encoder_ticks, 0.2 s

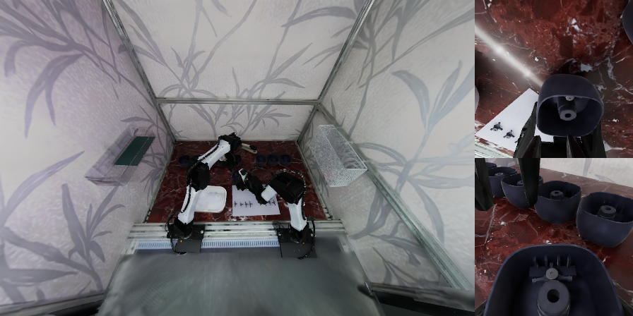R joints 43 119 37 63 2 1, 346 16 50, 71 62 -32, 66 -75 0, 84. L joints -30 130 123 -85 8 -81, 361 63 125, -10 -11 -99, 77 -64 0, 23. Camera -140 32 867, 63 0 -78, 3 -100 2
2535,3407,2471,2768,2069,2060,84,1707,3528,3451,1083,2140,1123,23

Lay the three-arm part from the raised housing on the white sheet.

2508,3310,2439,2694,1953,2017,78,1678,3563,3506,1061,2141,1099,22
